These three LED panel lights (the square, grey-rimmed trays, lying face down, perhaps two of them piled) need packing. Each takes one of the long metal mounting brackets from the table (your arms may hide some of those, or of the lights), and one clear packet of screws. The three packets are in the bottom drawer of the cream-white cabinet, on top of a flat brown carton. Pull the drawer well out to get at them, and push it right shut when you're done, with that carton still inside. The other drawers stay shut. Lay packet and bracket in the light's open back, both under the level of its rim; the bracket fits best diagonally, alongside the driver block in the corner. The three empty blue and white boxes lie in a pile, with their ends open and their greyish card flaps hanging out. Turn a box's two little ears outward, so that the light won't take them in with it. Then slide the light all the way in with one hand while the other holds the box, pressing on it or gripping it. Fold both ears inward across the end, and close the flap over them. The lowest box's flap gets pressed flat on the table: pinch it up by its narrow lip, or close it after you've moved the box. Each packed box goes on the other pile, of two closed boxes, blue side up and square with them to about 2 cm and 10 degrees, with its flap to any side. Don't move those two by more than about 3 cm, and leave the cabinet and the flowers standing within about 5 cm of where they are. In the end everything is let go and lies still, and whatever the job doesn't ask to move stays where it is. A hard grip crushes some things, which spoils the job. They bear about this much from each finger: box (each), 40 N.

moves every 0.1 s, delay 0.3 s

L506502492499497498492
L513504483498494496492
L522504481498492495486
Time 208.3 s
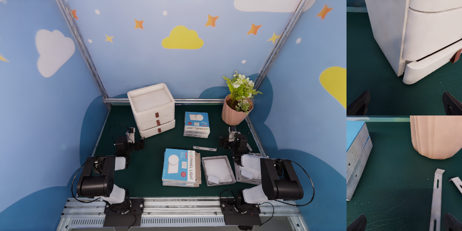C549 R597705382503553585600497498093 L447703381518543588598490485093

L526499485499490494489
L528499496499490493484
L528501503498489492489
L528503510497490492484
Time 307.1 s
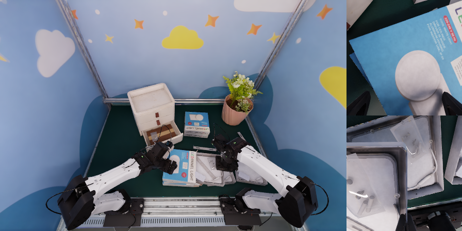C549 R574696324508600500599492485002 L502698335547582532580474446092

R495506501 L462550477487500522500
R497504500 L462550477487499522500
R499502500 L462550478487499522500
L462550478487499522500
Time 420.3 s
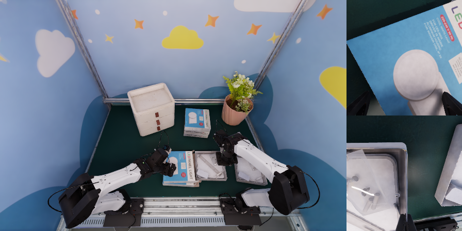C549 R580701333513599499599487494002 L500707335545581538586474456092

R498500500 L460544473487500522500
R495500501 L460544473487500522500
R492500501 L460544473487500522500
R491500501 L460544473487500522500
R492499502 L460545473487500522500
R491500503 L460545473487500522500
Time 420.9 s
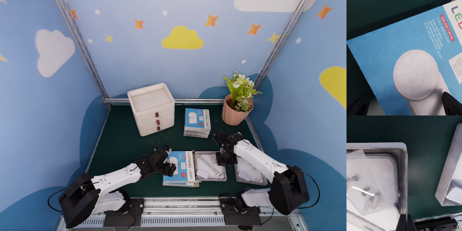C549 R579701333513599499599486495002 L500707335545581538586474456092

R489501503 L460544473487500522500
R488501503 L460544473487500522500
R486502504 L460545473487500522500
R486502506500500503499 L460545473487500522500
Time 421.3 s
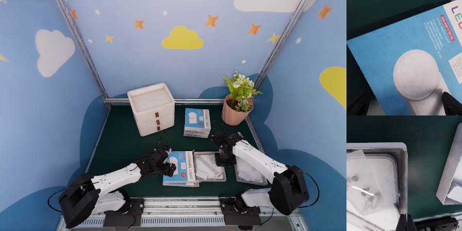C549 R578701332516599500599484495002 L500707335545581538586474456092

R487503507500500504499 L460545473487500522500
R487504508500499505499 L460544473487500522500
R488506509501498506499 L460544473487500522500
R488507509501497507499 L460545473487500522500
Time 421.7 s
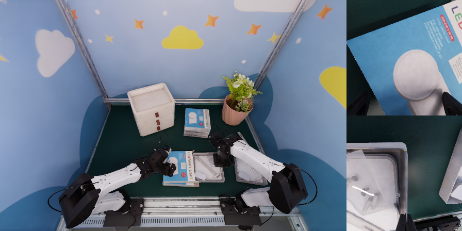C549 R576702332516599499599484495002 L500707335545581538586474456092

R488509509500496507499 L460544473487500522500
R490509507499497506499 L460544473487500522500
R489509506499497506499 L460544473487500522500
R489510506499497506499 L460544473487500522500
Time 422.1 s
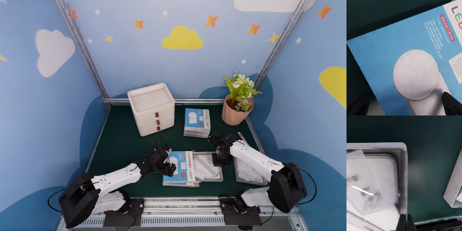C549 R574703333512599501599488496002 L500707335545581538586474456092

R488511506499496506499 L460544473487500522500
R490509506499497506499 L460545473487500522500
R492507505499498505499 L460545473487500522500
R495505504499498503499 L460545473487500522500
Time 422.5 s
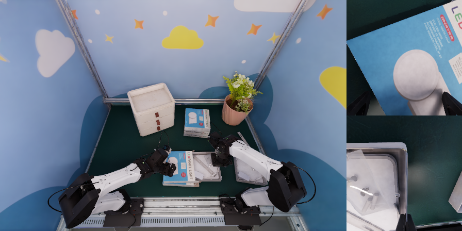C549 R572705334509600501600491498002 L500707335545581538586474456092

R495505503499499503499 L460544473487500522500
R496504503499499503499 L460545473487500522500
R496505503 L460544473487500522500
R497504503 L460544473487500522500
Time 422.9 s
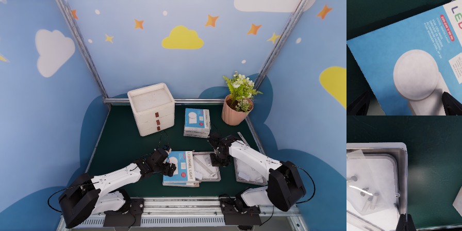C549 R571705334507600501600493499002 L500707335545581538586474456092

R498503502 L460544473487500522500
R498501501 L460545473487500522500
L460544473487500522500
L460544473487500522500
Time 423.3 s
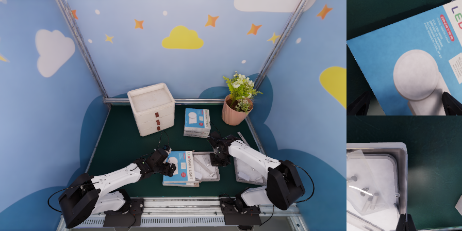C549 R570706335505600500600495500002 L500707335545581538586474456092

L460544473487500522500
R494501501500499500499 L460545473487500522500
R487503502500498501499 L460544473487500522500
R480504502 L460545473487500522500
R473504502500500502499 L460545473487500522500
R470502501 L460545473487500522500
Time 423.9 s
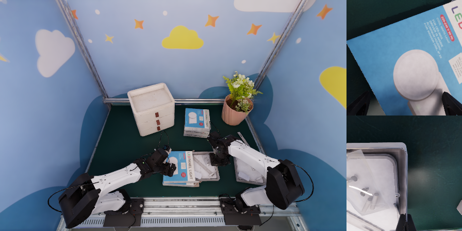C549 R569707335504600500600496500002 L500707335545581538586474456092

R469501501 L460545473487500522500
R468500501 L460544473487500522500
R467500501501503499499 L459544473487500522500
R468500501501503499499 L459545473487500522500
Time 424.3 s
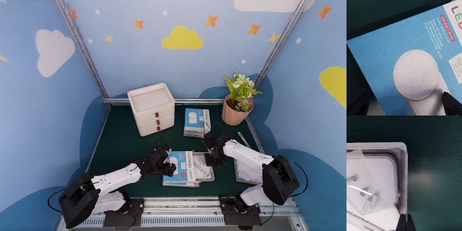C549 R560708335501600499600499503002 L500707335545581538586474456092

R468500501501503499499 L459545473487500523500
R467501501501503499499 L459545473487500523500
R465501501 L459545473487500523500
R476501502 L459544473487500523500
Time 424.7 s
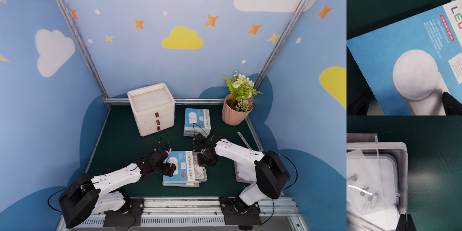C549 R550709335500600499600500503002 L500707335545581538586473456092

R487501502 L459545473487500523500
R496501502501502499499 L459544473487500522500
R497501502 L459544473487500523500
R497501502502502499514 L459544473487500523500
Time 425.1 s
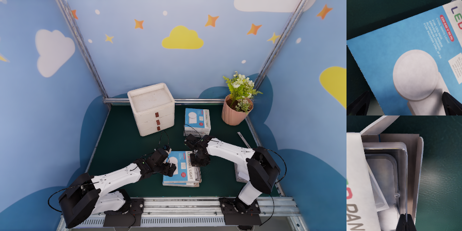C549 R542709335500600499600500503002 L500707335545581538586473456092

R497501502502502499510 L459544473487500523500
R498500502501501499507 L459544473487500522500
R500498502 L459544473487500523500
R501497502 L459544472487500523500
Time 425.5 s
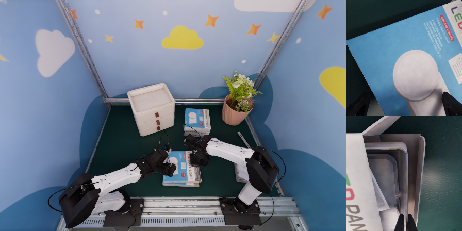C549 R541709335500600499600500502013 L500707335545581538586473456092

R502498501 L459544473487500523500
R503487500503494504500 L459544473487500523500
R503476499505488509500 L459544473487500523500
R502476500506487511500 L459544473487500522500
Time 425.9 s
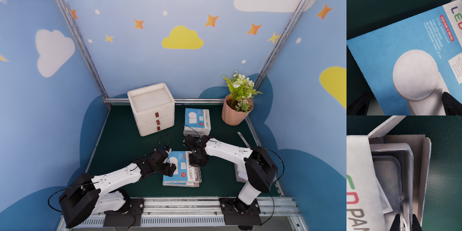C549 R540709335500600499600500501013 L500707335545581538586473456092

R502482499505487511500 L459544473487500523500
R503494498505485513500 L459544472487500523500
R502502497505482515500 L459544473487500522500
R502501497507479518500 L459544473487500523500
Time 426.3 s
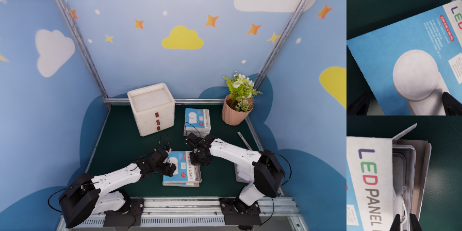C549 R540702336491599506599508510013 L500707335545581538586473456092

R498497499508477521500 L459544473487500523500
R497496499509476523500 L459544473487500522500
R497496498509476524500 L459544472487500523500
R495497497510475524500 L459544472487500523500
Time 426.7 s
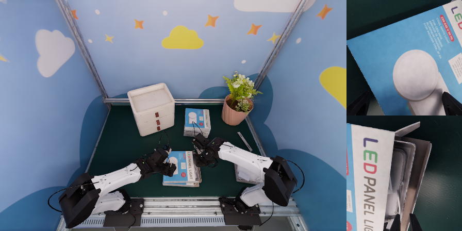C549 R543703335478597508595519525013 L500707335545581538586473456092

R493496497511475525500 L459544473487500522500
R491497497512474525495 L459545473487500523500
R491497498512474525495 L459544473487500523500
R490497498513474525500 L459544473487500522500
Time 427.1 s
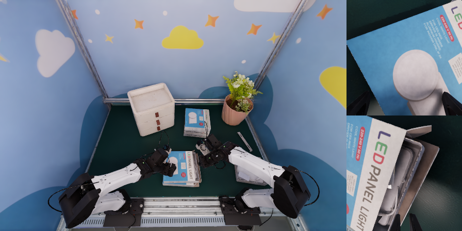C549 R545704335459591508584534542013 L500707335545581538586473456092

R490496497514475526500 L459544473487500522500
R492499496512477524500 L459544473487500523500
R493500496511480522500 L459545472487500523500
R493499497509484518500 L459544473487500523500
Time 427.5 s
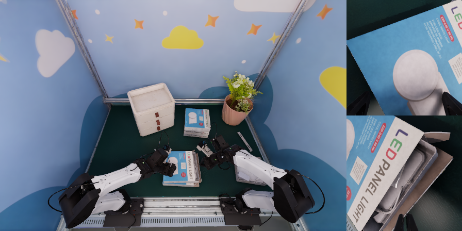C549 R546705335441580506567545560005 L500707335545581538586473456092

R493501495507487515495 L459544473487500523500
R493501496506489513495 L459544473487500522500
R494504496504490512500 L459544473487500523500
R495505496503492511500 L459544473487500523500
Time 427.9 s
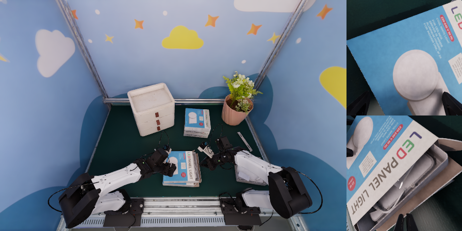C549 R545706335430571502552549570000 L500707335545581538586473456092

R496503495503493510500 L459544473487500523500
R496500494503495508500 L459544473487500522500
R497497494502496507500 L459544473487500522500
R497498494501497506500 L459544473487500523500
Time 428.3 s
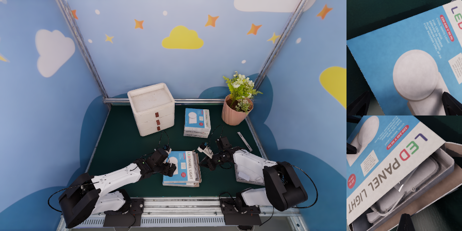C549 R545709336426567499545550574000 L500707335545581538586473456092

R498498494501497506500 L459544473487500523500
R498498494501497506500 L459544473487500523500
R498498495500498505500 L459544473487500522500
R498498497500498503500 L459544473487500523500
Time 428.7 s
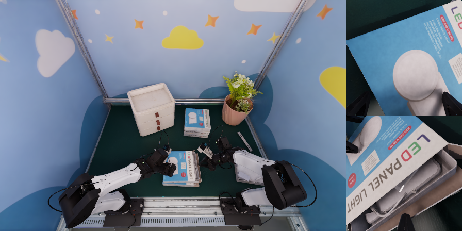C549 R544709336424565499542550575000 L500707335545581538586473456092

R499498499 L459544473487500523500
L459544473487500523500
L459545473487500523500
L459544473487500523500
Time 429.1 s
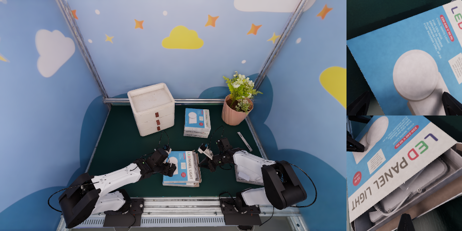C549 R544708334422562498539552576000 L500707335545581538586473456092

L459544473487500523500
R495502501500501500507 L459544473487500523500
R490503503 L459544473487500523500
R485504503 L459544473487500523500
R481506501 L459544473487500522500
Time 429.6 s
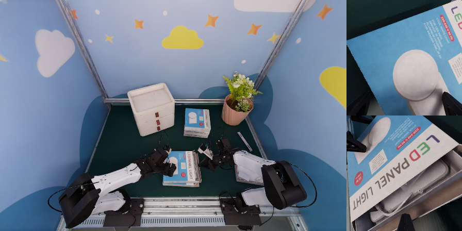C549 R544708335421562498538551577000 L500707335545581538586473456092

R481507500 L459544473487500523500
R482507501499503499500 L459545473487500523500
R484507502500503498500 L459544473487500523500
R484506502500503498500 L459544473487500522500
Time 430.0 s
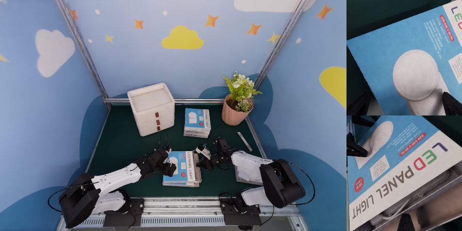C549 R539709334421561497536552577000 L500707335545581538586473456092

R489504503501502498500 L459544473487500523500
R492502504 L459545472487500523500
R506498504502500499500 L459544473487500522500
R518496503501498499500 L459544473487500522500
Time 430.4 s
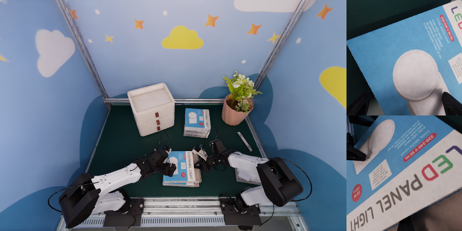C549 R535711333422562497539553575000 L500707335545581538586473456092

R519493508501499500500 L459544472487500522500
R515489512501500500500 L459544472487500523500
R505484519 L459545473487500523500
R501482524500498500500 L459545473487500523500
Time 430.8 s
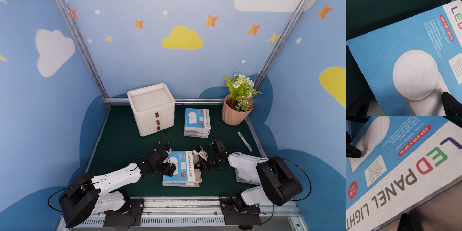C549 R540711335422563497540553575000 L500707335545581538586473456092

R500482531 L459544473487500522500
R501482533 L459544473487500522500
R499485534500499500500 L459544473487500523500
R498487535 L459544472487500523500
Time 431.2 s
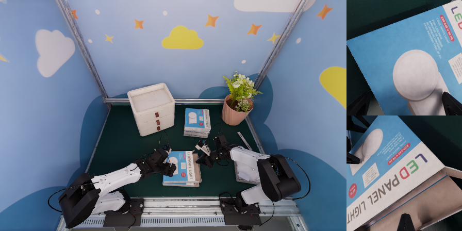C549 R541706343422563498540552576000 L500707335545581538586473456092

R495492534 L459544473487500522500
R495496531 L459544473487500522500
R496498520 L459544472487500523500
R494501515 L459544473487500523500
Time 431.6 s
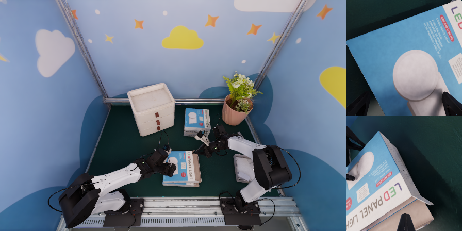C549 R540702357422562499539551577000 L500707335545581538586473456092

R491503512 L459544473487500522500
R491502512 L459544473487500522500
R492503509 L459545472487500523500
R492503506 L459544473487500522500
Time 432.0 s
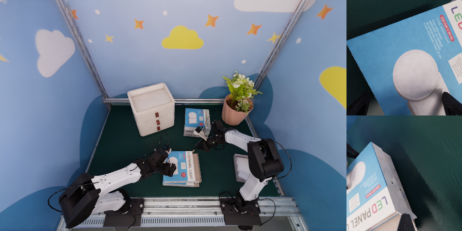C549 R539703362422562498539551576000 L500707335545581538586473456092

R492505504 L459544473487500522500
R492506503 L459544473487500522500
R493508501 L459545473487500523500
R494510500 L459544473487500523500
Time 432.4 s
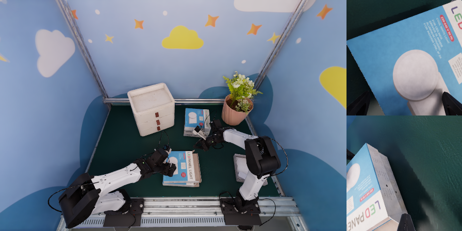C549 R538705363422562498539552576000 L500707335545581538586473456092

R495513498 L459544473487500522500
R495512497 L459544473487500523500
R496509496 L459544472487500523500
R496505497 L459544473487500522500
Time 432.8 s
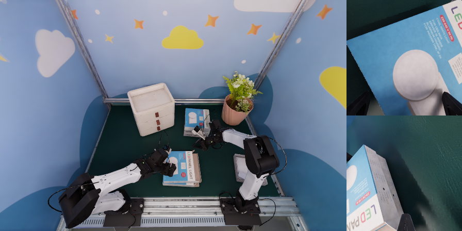C549 R537706364422562499539551577000 L500707335545581538586473456092

R496504497 L459544473487500522500
R496504497 L459544472487500523500
R496504497 L459544473487500523500
R497504497 L459544473487500522500
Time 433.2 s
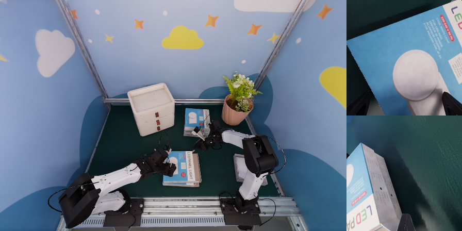C549 R537708364422562499539551577000 L500707335545581538586473456092

R499503498 L459544473487500522500
R500503499 L459544473487500523500
L459544473487500523500
L459544473487500522500
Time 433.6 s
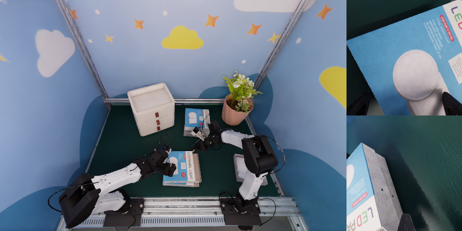C549 R536708363422562498539552576000 L500707335545581538586473456092

L459544473487500522500
L459544472487500523500
L459544473487500523500
R501500498501500500500 L459544473487500522500
R502500494 L459544473487500522500
R503497491 L459544473487500522500
R503493489 L459545472487500523500
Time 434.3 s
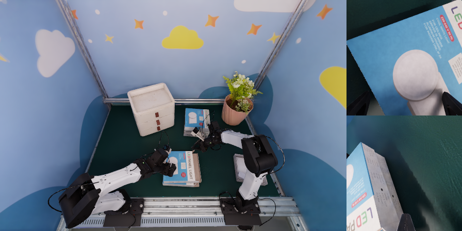C549 R536709363422562498539552576000 L500707335545581538586473456092

R502488488503500501500 L459545472487500523500
R502486486504500501500 L459544473487500523500
R504488487504500501500 L459544473487500522500
R507491489504500501500 L459544473487500523500
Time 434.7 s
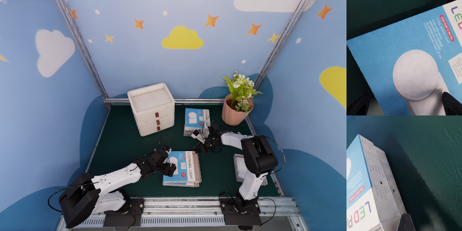C549 R537711359422563496540554574000 L500707335545581538586473456092

R503493492504500501500 L459544473487500523500
R498494495504500501500 L459544473487500522500
R495494500504500501500 L459544473487500522500
R493494503504500501500 L459544473487500523500
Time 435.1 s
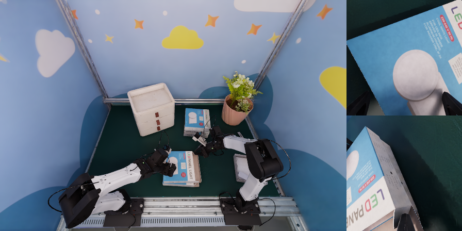C549 R539711353422563496540554574000 L500707335545581538586473456092

R495493503504501501500 L459545472487500523500
R497493501504501501500 L459544473487500522500
R504491489503501501500 L459544473487500522500
R510486478503500501500 L459544473487500523500
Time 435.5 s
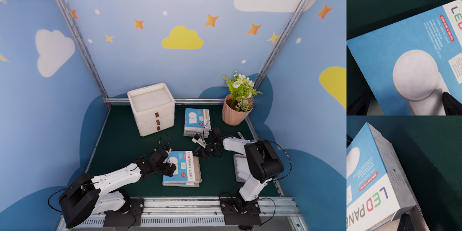C549 R537711353422563496539553575000 L500707335545581538586473456092

R510482469504500501500 L459544472487500523500
R507481467504500501500 L459544472487500522500
R505484464 L459544473487500522500
R503486463 L459544473487500523500
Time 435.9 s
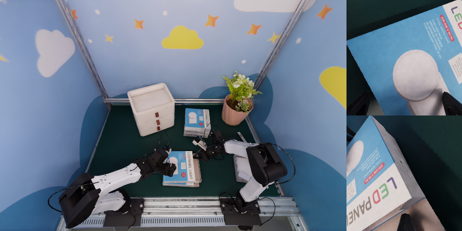C549 R539710346422562497539553575000 L500707335545581538586473456092

R504487462500501500500 L459545472487500523500
R504487463 L459544473487500522500
R504488463499503499500 L459544473487500522500
R504489462498503499500 L459545472487500523500
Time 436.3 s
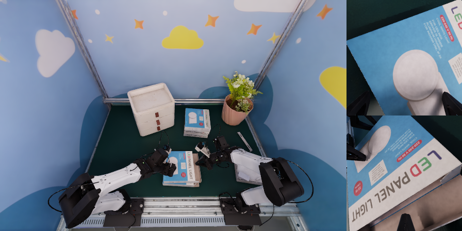C549 R540706332421562497537551577000 L500707335545581538586473456092

R503492464498503499500 L459544472487500523500
R502495469498503499500 L459544473487500522500
R502498475498503498500 L459544473487500522500
R502499486498503498500 L459544473487500523500
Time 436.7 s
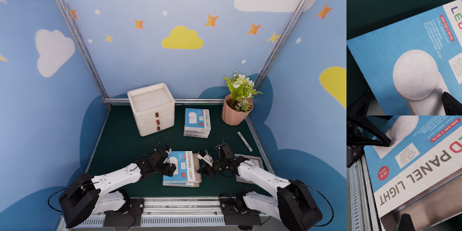C549 R540703319421561498537551578000 L500707335545581538586473456092

R501499490498503499500 L459544472487500523500
R501500491499503499500 L459544473487500522500
R500499489 L459545473487500523500
R500498491 L459544473487500522500
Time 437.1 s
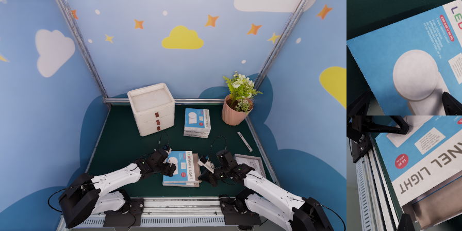C549 R540702314421562497538552577000 L500707335545581538586473456092

R500498494 L459544473487500522500
R500499494 L459544473487500522500
R500498494 L459544472487500523500
R499497495 L459544472487500523500
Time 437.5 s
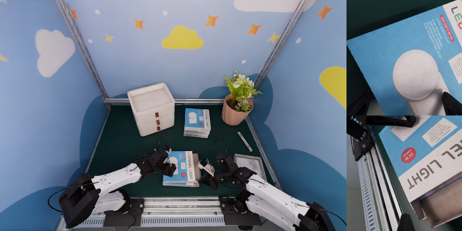C549 R540703310422562497538552577000 L500707335545581538586473456092

R500497499 L459544473487500522500
R501498502 L459544473487500522500
R501498503 L459544473487500522500
R501498503 L459545472487500523500
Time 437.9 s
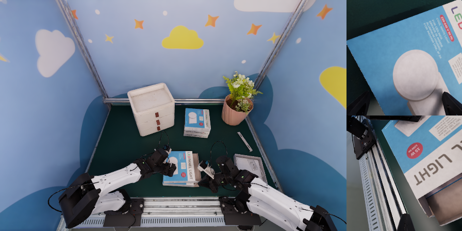C549 R540702307421562497538552577000 L500707335545581538586473456092

R501498503 L459545472487500523500
R501498502 L459544473487500522500
R500499502 L459544473487500522500
L459544473487500523500
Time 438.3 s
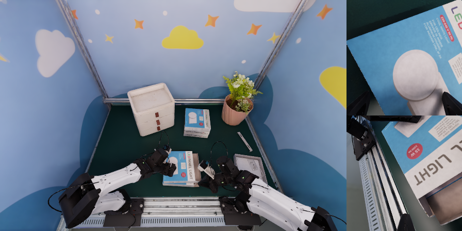C549 R540702307422562498539552576000 L500707335545581538586473456092

L459545472487500523500
L459544473487500522500
R494506501503500502500 L459544473487500522500
R488513502504499504500 L459544473487500522500
